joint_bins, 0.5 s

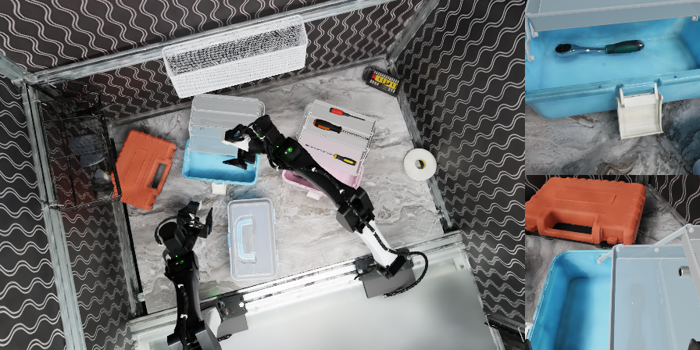R joints 31 144 130 -20 -36 -18, 511 123 164, 27 85 -46, 94 -33 -7, 92. L joints 7 78 31 5 31 24, 347 264 101, 71 -42 -57, -51 -86 1, 65. Camera 212 85 1246, 17 -4 -98, -26 -97 0

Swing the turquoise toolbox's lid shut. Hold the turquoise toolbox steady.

128 127 124 131 128 128 253 128 128 128 128 128 128 180
